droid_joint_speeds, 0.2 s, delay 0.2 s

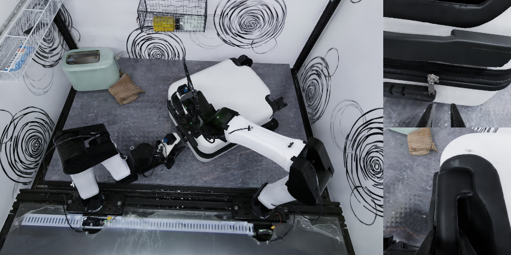R joints 50 83 64 -26 12 13, 287 -16 204, 60 39 -70, 54 -84 -1, 28. L joints -57 102 13 75 -5 -1, 215 -1 88, 59 -77 -25, -79 -61 0, 20. Camera -176 -43 894, 51 0 -86, 3 -100 2

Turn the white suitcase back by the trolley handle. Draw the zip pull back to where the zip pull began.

[0.02, 0.06, 0.06, -0.01, 0.05, 0.06, 0.80, 0.24, -0.01, 0.00, -0.03, 0.34, 0.10, 0.78]
